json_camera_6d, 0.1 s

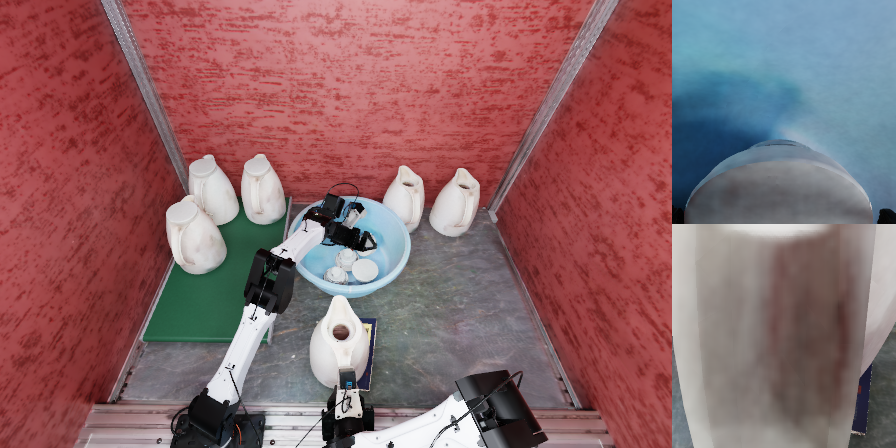R 16 369 685, -7 -24 97, 100 -4 6, 23. L 94 65 1042, 74 32 59, 59 11 -80, 89. Camera 867, 3 -67 -74
{"right": {"position": [0.016, 0.369, 0.685], "rotation": [-0.026, -0.969, -0.246, 0.997, -0.043, 0.062], "gripper": 0.023}, "left": {"position": [0.094, 0.065, 1.042], "rotation": [0.324, -0.940, 0.109, 0.589, 0.110, -0.800], "gripper": 0.089}}

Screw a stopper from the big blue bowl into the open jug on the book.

{"right": {"position": [0.016, 0.369, 0.685], "rotation": [-0.026, -0.969, -0.246, 0.997, -0.043, 0.062], "gripper": 0.000}, "left": {"position": [0.092, 0.063, 1.042], "rotation": [0.322, -0.940, 0.110, 0.591, 0.109, -0.799], "gripper": 0.090}}
